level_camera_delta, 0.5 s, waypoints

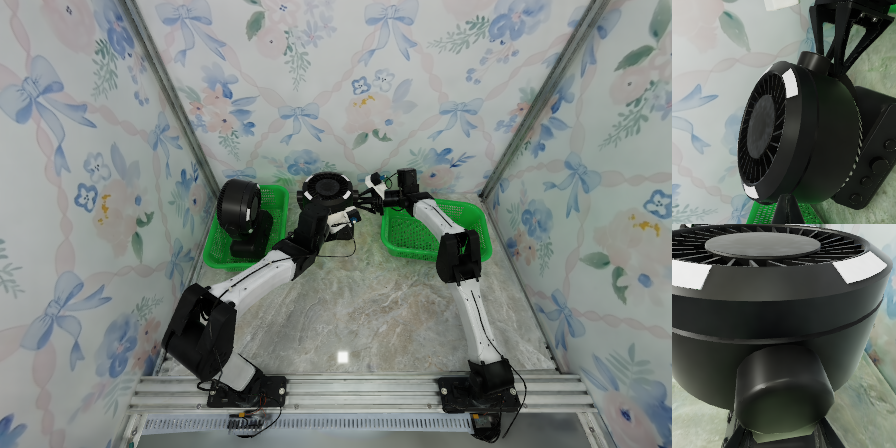R 85 731 691, -97 23 12, 12 -1 99, 35. L -23 630 549, 22 35 91, 36 84 -41, 0. Camera 882, 0 78 63, 100 0 0

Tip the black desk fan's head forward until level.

R500500500500500500465 L498469543496480460500
